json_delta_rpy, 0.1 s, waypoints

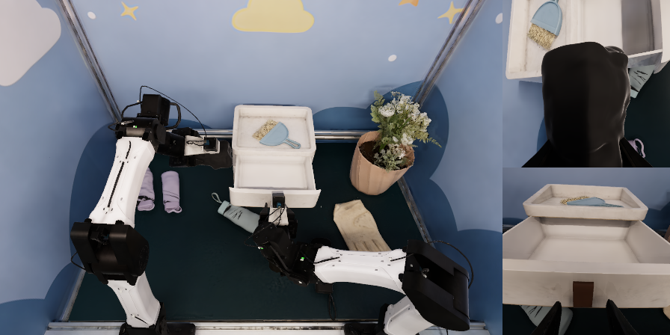R 304 -16 199, 97 0 -24, 1 -100 2, 45. L 422 199 297, 42 -53 -74, -86 3 -51, 47. Camera -116 64 885, 64 -1 -77, 0 -100 1

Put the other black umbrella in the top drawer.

{"right": {"position": {"x": -26.8, "y": -2.3, "z": -1.4}, "rotation": {"roll": 0.4, "pitch": 0.1, "yaw": -1.0}, "grip": 0.51}, "left": {"position": {"x": 0.3, "y": -23.7, "z": 0.9}, "rotation": {"roll": 0.2, "pitch": -0.5, "yaw": 0.0}, "grip": 0.06}}
